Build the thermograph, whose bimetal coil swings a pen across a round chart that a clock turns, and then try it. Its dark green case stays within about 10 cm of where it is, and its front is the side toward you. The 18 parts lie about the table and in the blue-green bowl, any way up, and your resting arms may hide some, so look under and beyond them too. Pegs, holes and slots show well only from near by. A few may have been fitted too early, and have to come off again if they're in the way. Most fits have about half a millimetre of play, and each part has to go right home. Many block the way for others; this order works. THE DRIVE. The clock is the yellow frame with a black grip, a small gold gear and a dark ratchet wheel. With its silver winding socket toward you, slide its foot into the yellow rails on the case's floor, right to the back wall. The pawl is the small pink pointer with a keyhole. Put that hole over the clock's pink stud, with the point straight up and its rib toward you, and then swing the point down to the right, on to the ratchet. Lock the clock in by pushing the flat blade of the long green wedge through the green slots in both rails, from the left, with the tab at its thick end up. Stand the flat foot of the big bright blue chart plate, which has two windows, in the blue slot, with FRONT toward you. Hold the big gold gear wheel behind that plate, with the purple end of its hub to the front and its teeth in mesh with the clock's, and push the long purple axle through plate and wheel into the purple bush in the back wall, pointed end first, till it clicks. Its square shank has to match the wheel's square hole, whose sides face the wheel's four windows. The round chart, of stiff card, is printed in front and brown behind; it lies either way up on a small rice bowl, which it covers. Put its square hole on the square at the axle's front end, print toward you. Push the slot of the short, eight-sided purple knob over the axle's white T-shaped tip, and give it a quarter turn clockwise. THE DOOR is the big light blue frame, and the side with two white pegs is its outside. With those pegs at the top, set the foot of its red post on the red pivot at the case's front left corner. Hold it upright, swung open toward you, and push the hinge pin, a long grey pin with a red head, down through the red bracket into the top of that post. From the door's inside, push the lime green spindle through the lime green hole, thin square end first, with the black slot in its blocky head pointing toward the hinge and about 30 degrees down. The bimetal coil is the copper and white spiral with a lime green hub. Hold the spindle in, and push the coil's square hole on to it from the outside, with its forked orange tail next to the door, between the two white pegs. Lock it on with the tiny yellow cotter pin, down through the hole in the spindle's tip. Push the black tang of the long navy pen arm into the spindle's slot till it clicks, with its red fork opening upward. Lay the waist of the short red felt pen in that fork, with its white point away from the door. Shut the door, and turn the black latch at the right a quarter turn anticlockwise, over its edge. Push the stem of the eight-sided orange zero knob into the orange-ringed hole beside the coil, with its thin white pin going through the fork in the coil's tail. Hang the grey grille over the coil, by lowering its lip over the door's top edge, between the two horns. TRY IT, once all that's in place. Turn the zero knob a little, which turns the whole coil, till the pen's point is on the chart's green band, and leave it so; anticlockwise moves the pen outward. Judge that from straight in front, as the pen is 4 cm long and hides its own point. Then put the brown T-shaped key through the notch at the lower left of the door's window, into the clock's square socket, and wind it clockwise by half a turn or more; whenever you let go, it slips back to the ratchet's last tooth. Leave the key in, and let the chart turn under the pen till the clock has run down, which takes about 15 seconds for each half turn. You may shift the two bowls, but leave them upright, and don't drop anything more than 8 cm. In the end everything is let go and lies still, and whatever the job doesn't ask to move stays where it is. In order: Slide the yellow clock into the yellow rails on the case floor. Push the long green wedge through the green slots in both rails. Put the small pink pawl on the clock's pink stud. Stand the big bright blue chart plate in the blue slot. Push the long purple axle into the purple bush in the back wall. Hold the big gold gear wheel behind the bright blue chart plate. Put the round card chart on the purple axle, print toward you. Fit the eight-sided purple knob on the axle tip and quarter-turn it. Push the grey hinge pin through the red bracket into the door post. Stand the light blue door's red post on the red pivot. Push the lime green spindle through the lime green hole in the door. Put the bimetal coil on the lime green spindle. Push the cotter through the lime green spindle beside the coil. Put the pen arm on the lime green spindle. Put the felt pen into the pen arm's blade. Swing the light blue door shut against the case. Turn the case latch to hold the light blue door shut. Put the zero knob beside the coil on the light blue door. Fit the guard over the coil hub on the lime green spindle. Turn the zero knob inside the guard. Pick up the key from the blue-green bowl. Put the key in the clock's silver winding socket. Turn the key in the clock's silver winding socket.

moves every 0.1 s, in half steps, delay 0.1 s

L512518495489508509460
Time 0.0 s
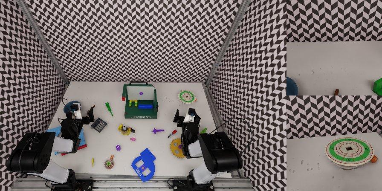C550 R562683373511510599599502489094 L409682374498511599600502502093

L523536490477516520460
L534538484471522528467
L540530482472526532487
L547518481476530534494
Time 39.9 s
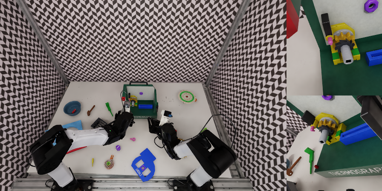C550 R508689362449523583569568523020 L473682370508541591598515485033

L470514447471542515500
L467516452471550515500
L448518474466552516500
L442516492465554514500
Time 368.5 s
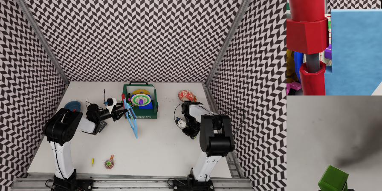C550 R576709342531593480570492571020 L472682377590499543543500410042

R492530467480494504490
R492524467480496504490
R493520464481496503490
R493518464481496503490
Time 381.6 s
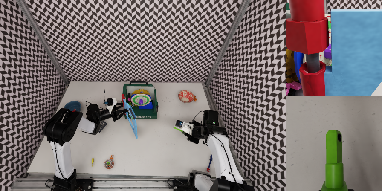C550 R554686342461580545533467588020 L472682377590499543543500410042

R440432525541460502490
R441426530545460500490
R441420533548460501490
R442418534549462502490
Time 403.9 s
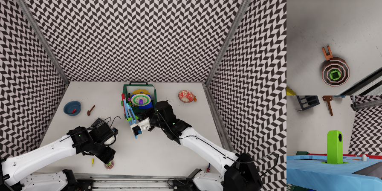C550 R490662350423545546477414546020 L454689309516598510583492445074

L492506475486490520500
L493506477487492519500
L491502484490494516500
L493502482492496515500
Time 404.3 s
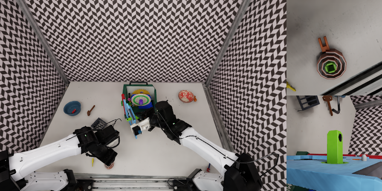C550 R490662350423545546477414546020 L455690306509599505586495449074

L494502481492496515500
L496504480490496516500
L494502484492496515500
L492498491495498512500
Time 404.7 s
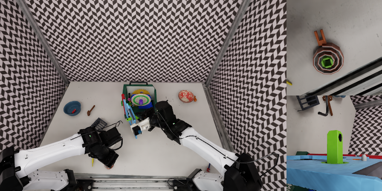C550 R490662350423545546477414545020 L456691303504600501587497450074

L490496495497498508500
L490496495498500507500
L490496495498500507500
L490496495498500507500
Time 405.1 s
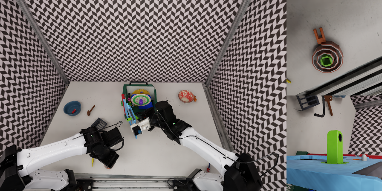C550 R490662350423545546477414545020 L456692303503600500587498451074

L492498497498500507500
L493500498
L494500500
hold
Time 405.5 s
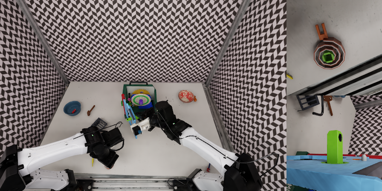C550 R490662350423545546477414545020 L455691302500600499587499451074

hold
hold
hold
L513526509505504493500
L525552520509508487500
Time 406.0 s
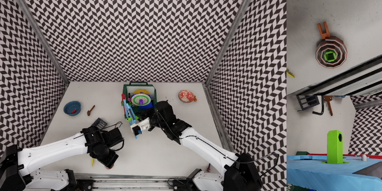C550 R490662350423545546477414545020 L454691303500600499587500451074

L525560520509510487500
L509570513505510493500
L500566506502508496500
L490566501498506501500
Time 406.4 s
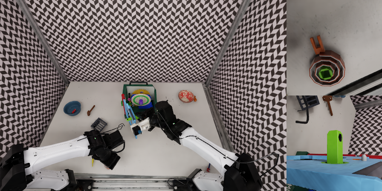C550 R490662350423545546477414545020 L456699304503600501586499448074

L490550501
L495542504
L498538504
L495540504
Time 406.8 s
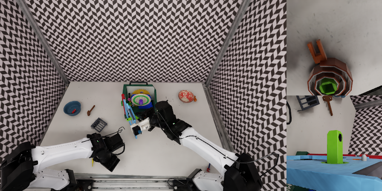C550 R490662350423545546477414546020 L455706303501600500585499447074

L497532503
L497528503499502498500
L496526501
L493528498
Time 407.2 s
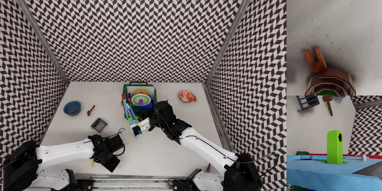C550 R490662350423545546477414546020 L455710303501600501585499447074

L492530497
L492528497498502501500
L493524498
L493518498
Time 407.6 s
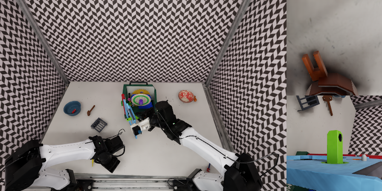C550 R490662350423545546477414546020 L454713303501600500585499447074

L493514498
L493512498
L492512497
L493510498
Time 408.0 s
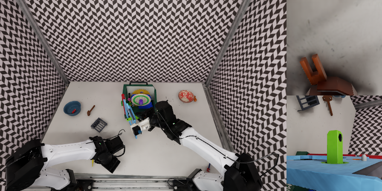C550 R490662350423545546477414546020 L454714303501600500584499446074

L497506500
hold
hold
hold
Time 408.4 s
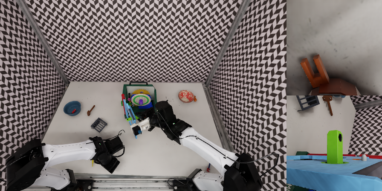C550 R490662350423545546477414546020 L453715303501600500584500446074

hold
hold
L499500498498500501460
L499500498498500501460
L499500498498500501460
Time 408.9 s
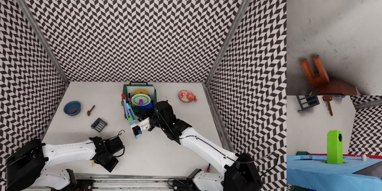C550 R490662350423545546477414546020 L453715303501600500584500446052

L499500498500500500460
L499500498500500500460
L499500498500500500460
hold
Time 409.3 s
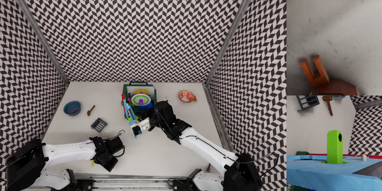C550 R490662350423545546477414546020 L453715303501600500584500446048

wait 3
L503470495497502497490
L505440490493504492490
L515420503496500477490
L528410520500494460490
L526422527502490451490
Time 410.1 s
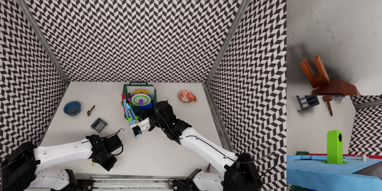C550 R490662350423545546477414546020 L454708303506600499584495447048

L525432526501490449490
L529436525502492448490
L532438525503492445490
L531440526504492444490
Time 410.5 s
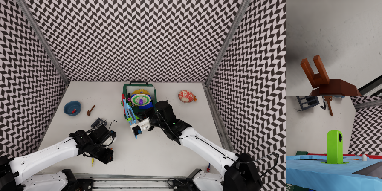C550 R490662350423545546477414546020 L454699308528596502586476455048

L533438529506492442490
L535434531507492441490
L537430534510492438490
L536428538513492439490
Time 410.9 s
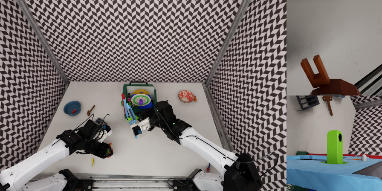C550 R490662350423545546477414545020 L455692313550587507582456464048

L534424539513492439490
L534420542514492437490
L532416543514492437490
L531412542514490437490
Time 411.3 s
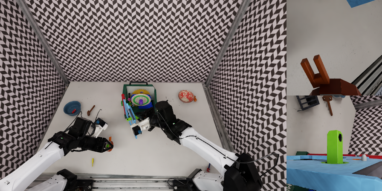C550 R490662350423545546477414545020 L457685318569571515572437470048

L529408543517490437490
L526402546519490436490
L522398547522488436490
L519392547523488438490
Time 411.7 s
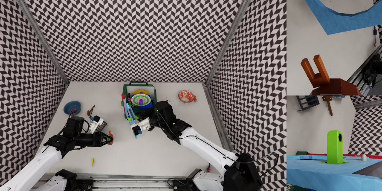C550 R490662350423545546477414545020 L458677324582551525557421475048

L520388544526490438490
L516384539527490437490
L511382538529490438490
L509394529527490442490
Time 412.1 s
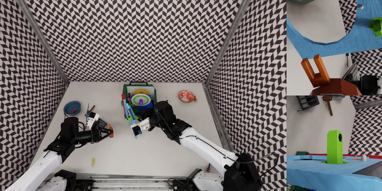C550 R490662350423545546477414545020 L459670330589528536537410478048

L510402523525492447490
L507424515520496459490
L508440509516498470490
L507448508516500478490
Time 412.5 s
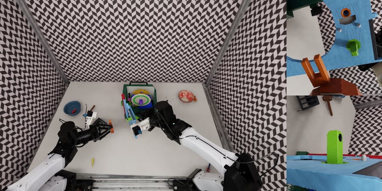C550 R490662350423545546477414545020 L460665334590509542519404479048

L505456503517500486490
L506460500515502490490
L506462498518502493490
L506464498516502494490
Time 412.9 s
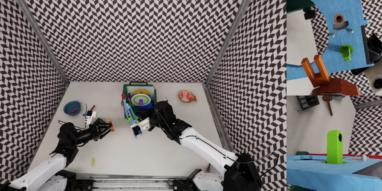C550 R490662350423545546477414545020 L460663335590504543514403479048

L506466498516502494490
L505468496515502495490
L503472497515502495490
L502478499511500498490
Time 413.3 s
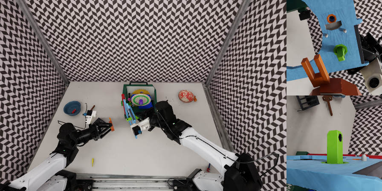C550 R490662350423545546477414545020 L461661334591502542513404477048

L500484500509500498490
L500490500
L500492500
hold
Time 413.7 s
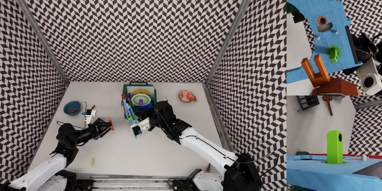C550 R490662350423545546477414545020 L461659334591499542512405473048

hold
hold
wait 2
L519494518497494497490
L533490535498486494490
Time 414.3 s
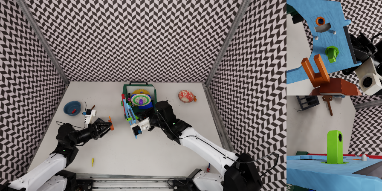C550 R490662350423545546477414545020 L461659334591499542512405472048

L531488536499486496490
L529488533499488496490
L527488525502494496490
L530494519500498497490
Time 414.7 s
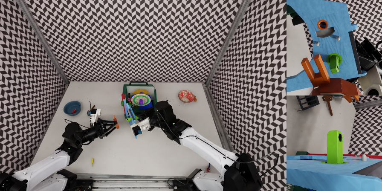C550 R490662350423545546477414546020 L467660337590499544511404476048

L529496512499502498490
L518492511
L509486511
L502488511503496497490
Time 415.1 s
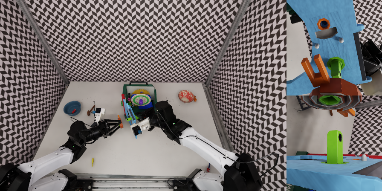C550 R490662350423545546477414546020 L471660338590500543511403477048

L506490510
L512492511
L516492513
L517494514
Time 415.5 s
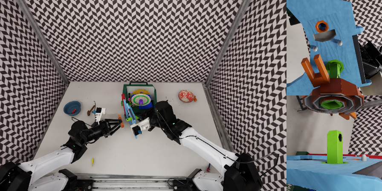C550 R490662350423545546477414546020 L472660339590500544511403477048

L517492514503500497490
L512492511
L506490510
L502488506
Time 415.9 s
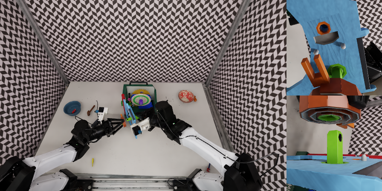C550 R490662350423545546477414546020 L475660340590500544511403478048

L502490506
L502492506
L502492506
L501494504
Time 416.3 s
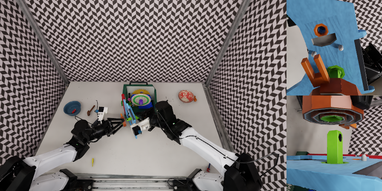C550 R490662350423545546477414546020 L475660340590499544510403477048

L501496502
hold
hold
hold
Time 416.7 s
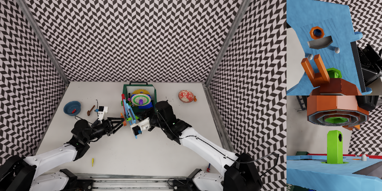C550 R490662350423545546477414546020 L475659340590498544510403476048

L503502503
L505502503498502501490
L505502503
L507500502
L507502499
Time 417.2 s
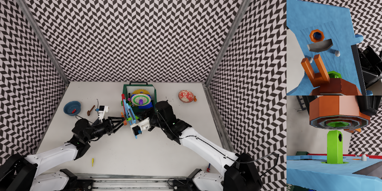C550 R490662350423545546477414546020 L476659341590498544510403476048

L508506501
L504506502
L501504502
L501500502
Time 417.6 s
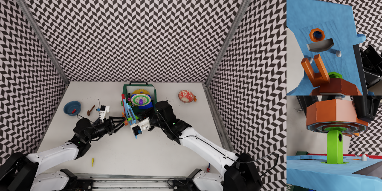C550 R490662350423545546477414546020 L477659341590499543510403477048

hold
L504500502
L504502502
L504502502
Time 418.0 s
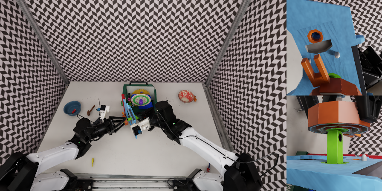C550 R490662350423545546477414546020 L477659342590499543510403476048

L503502503
L505502503
L508502506
L510502505
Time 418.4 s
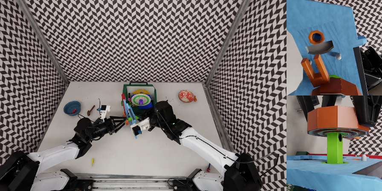C550 R490662350423545546477414546020 L478659342590499543510403477048

L510500505
L505500503
L504500502
hold
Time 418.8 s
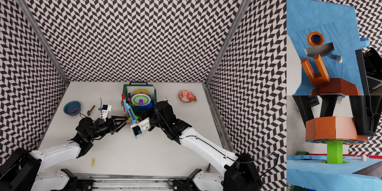C550 R490662350423545546477414546020 L479659342590499543510403477048

hold
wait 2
L504500502498502501490
L510500502
L514502504
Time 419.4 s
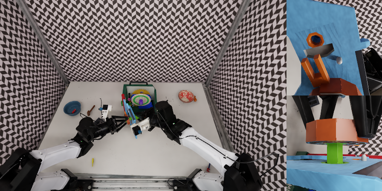C550 R490661350423545546477414545020 L480659343590499543510403477048

L515502505
L515502505
L515502505
L511502504
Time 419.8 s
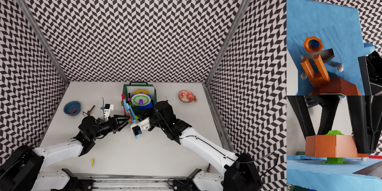C550 R490661350423545546477414545020 L482659344591500543510403478048

L506500500
hold
L503500497500502500490
hold
hold
L502500499
L500502500
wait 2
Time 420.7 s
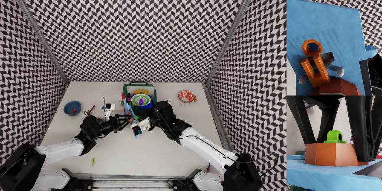C550 R490661350423545546477414545020 L483659344590500543510403477048

hold
hold
L499502498500500500514
L499502498500500500510
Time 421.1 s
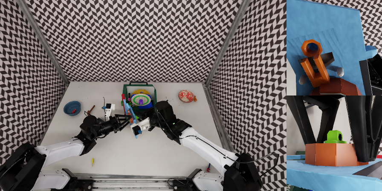C550 R490662350423545546477414545020 L483659344590500543510403477049

L499502498500500500509
hold
hold
hold
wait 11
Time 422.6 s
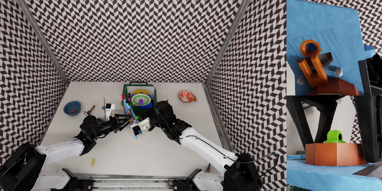C550 R490662350423545546477414546020 L483659344591499542510403477059

hold
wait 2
L487516482494508505500
L476532466485514510500
L455546457479512516500
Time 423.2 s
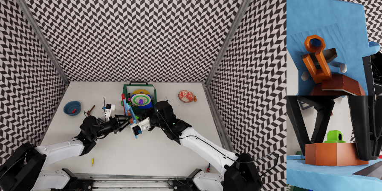C550 R490662350423545546477414546020 L482660343591501541511403478059

L442554458474508519500
R498496501 L435568458470504523500
R498496501 L453566467471504522500
R498496501 L454542463474504528474
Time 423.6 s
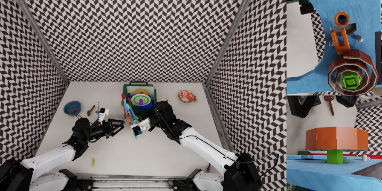C550 R491662349424545546477414546020 L473665338591510539517402486059

R498496501 L451518458475506532474
R498496501 L444498456475506538486
L446488456474508541500
L450506451467510544500
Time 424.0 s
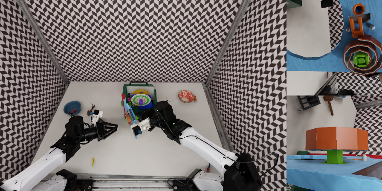C550 R490662350423545546477414546020 L465664334589525538530405493033

L449522444460510548500
L445524442460508548500
L445518442461508550500
L441518448462506551500
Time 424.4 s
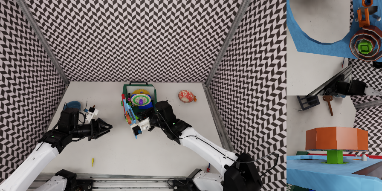C550 R490662350423545546477414546020 L459662331582547532548412504033

L441518450464506550500
L439526455467504550500
L438532459468504549500
L438548459467502550500
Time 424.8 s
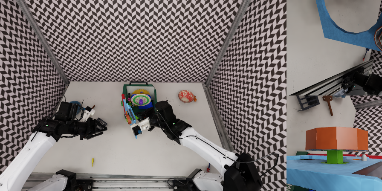C550 R490662350423545546477414546020 L452663328570567523566426513033

L436562460467502550500
L436574457467502550500
L435578456467502550500
L435582456467502550500
